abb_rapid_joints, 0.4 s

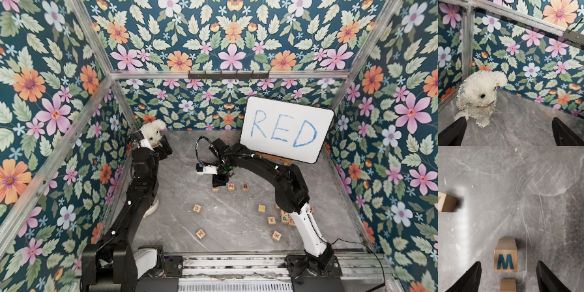R joints 44 133 117 -57 -15 -43, 345 81 90, 0 37 -93, 100 -1 0, 58. L joints 1 67 43 17 -7 -18, 406 330 300, 98 14 -13, 17 -94 28, 93. Camera -122 63 907, 64 0 -77, -1 -100 0
T_ROB_R: MoveAbsJ [43.7,133.0,116.7,-57.4,-14.9,-43.1], vmax, fine, tool0;
T_ROB_R: g_MoveTo 58.3;
T_ROB_L: MoveAbsJ [1.2,66.8,43.1,17.1,-7.3,-18.4], vmax, fine, tool0;
T_ROB_L: g_MoveTo 92.6;

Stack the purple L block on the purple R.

T_ROB_R: MoveAbsJ [40.8,119.4,102.7,-58.3,-15.1,-44.4], vmax, fine, tool0;
T_ROB_R: g_MoveTo 58.5;
